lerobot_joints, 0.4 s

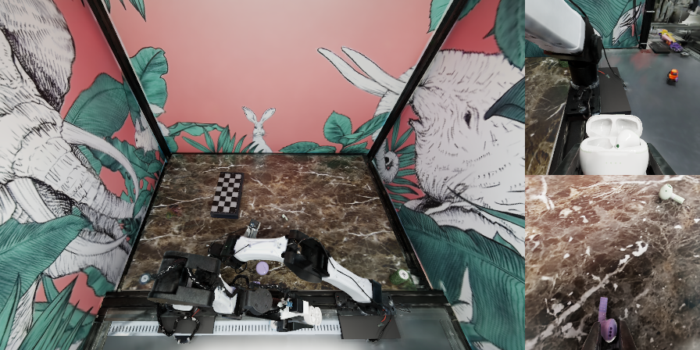R joints 74 144 112 -67 46 103, 235 87 14, 66 -31 -68, -42 -91 1, 13. L joints -94 98 18 68 2 -1, -42 -85 108, -12 -97 -22, -99 12 3, 49. Camera -121 62 880, 63 -1 -77, -1 -100 1
{"right_j1.pos": 73.8, "right_j2.pos": 144.2, "right_j3.pos": 111.7, "right_j4.pos": -67.3, "right_j5.pos": 46.1, "right_j6.pos": 102.7, "right_grip.pos": 14, "left_j1.pos": -94.4, "left_j2.pos": 97.8, "left_j3.pos": 17.6, "left_j4.pos": 67.9, "left_j5.pos": 1.8, "left_j6.pos": -0.7, "left_grip.pos": 53}

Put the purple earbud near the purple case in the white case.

{"right_j1.pos": 72.4, "right_j2.pos": 129.6, "right_j3.pos": 101.1, "right_j4.pos": -67.3, "right_j5.pos": 38.6, "right_j6.pos": 98.6, "right_grip.pos": 11, "left_j1.pos": -85.9, "left_j2.pos": 99.1, "left_j3.pos": 14.9, "left_j4.pos": 72.1, "left_j5.pos": 13.3, "left_j6.pos": 1.7, "left_grip.pos": 8}
